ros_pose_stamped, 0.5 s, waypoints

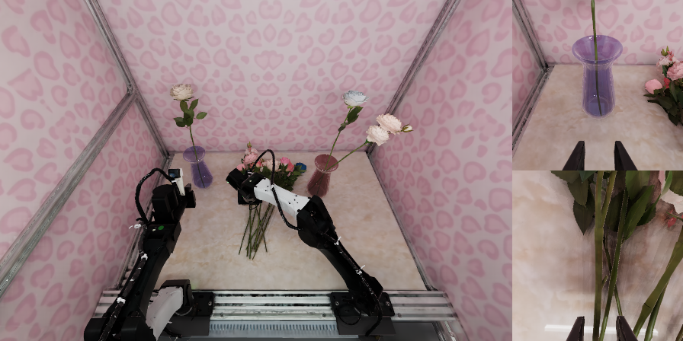R 404 82 55, 40 1 -92, 5 -100 2, 25. L 345 316 239, 93 4 -38, 4 -100 0, 26. Camera -117 43 885, 64 1 -77, 0 -100 -2
right_pose: {position: {x: 0.4041, y: 0.0821, z: 0.0548}, orientation: {x: 0.979, y: 0.028, z: 0.203, w: 0.003}}
right_gripper: {position: 0.0249}
left_pose: {position: {x: 0.3446, y: 0.3162, z: 0.2394}, orientation: {x: -0.829, y: -0.017, z: -0.558, w: 0.010}}
left_gripper: {position: 0.0255}

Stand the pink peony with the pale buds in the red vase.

right_pose: {position: {x: 0.4061, y: 0.0821, z: 0.0368}, orientation: {x: 0.978, y: 0.017, z: 0.209, w: -0.002}}
right_gripper: {position: 0.0256}
left_pose: {position: {x: 0.3442, y: 0.3165, z: 0.2400}, orientation: {x: -0.827, y: -0.015, z: -0.562, w: 0.009}}
left_gripper: {position: 0.0263}
